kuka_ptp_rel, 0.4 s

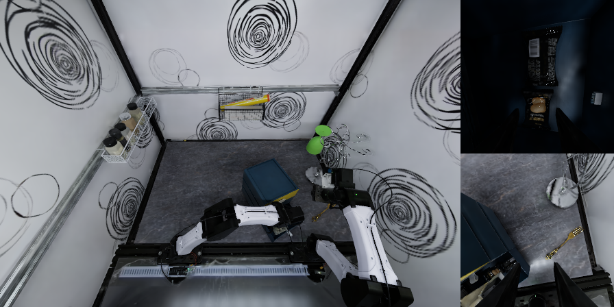R joints -11 50 54 -65 0 -1, 207 -341 201, 48 -8 -87, -18 -98 0, 51. L joints -79 129 100 -51 -12 -10, 133 -153 40, 25 -14 -96, -90 -41 -18, 57. Camera -129 73 893, 65 -1 -76, -1 -100 0

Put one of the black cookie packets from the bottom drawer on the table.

R: GRIP(51.8)
L: PTP_REL {A1 0.13, A2 0.21, A3 -0.79, A4 1.19, A5 0.18, A6 0.31}
L: GRIP(58.4)
